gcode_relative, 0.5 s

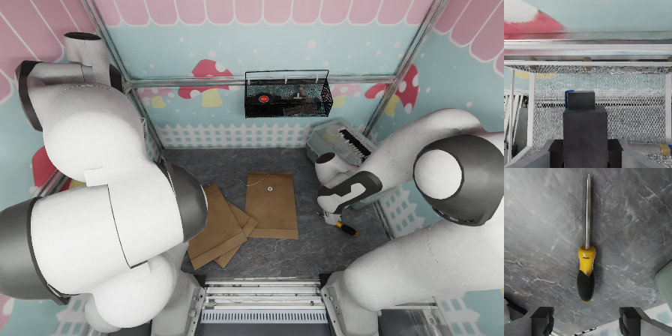R 271 -330 107, -29 -41 -86, 82 -57 0, 50. L 391 496 440, -6 27 -96, 100 1 -5, 26. Camera -127 37 887, 63 0 -78, 0 -100 -1

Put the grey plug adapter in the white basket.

T1 G91 G1 X0.0 Y0.0 Z0.0 A0.0 B0.0 C0.0 S52.1
T2 G91 G1 X-1.2 Y3.4 Z-16.6 A0.1 B0.0 C-0.2 S0.0
